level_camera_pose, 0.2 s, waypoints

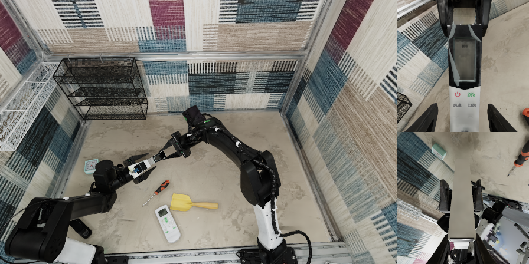R -138 684 447, -85 46 -25, 50 56 -66, 28. L -210 750 454, 71 19 68, 49 57 -66, 59. Camera 891, -1 78 63, 100 1 0
R465671362415546475550556434028 L447687363571519568549557434059

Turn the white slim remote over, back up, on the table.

R465671362415546476549557434000 L446687361571519568549556433061
